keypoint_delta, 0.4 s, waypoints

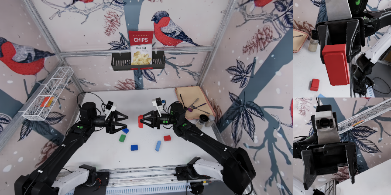R -29 559 339, -100 0 2, 1 48 88, 31. L -120 555 320, 99 10 2, 6 -35 -93, 67. Camera 871, -1 75 66, 100 2 0

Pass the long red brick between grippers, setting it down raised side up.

R501477500505489496498469481 L500500500500498496500501504
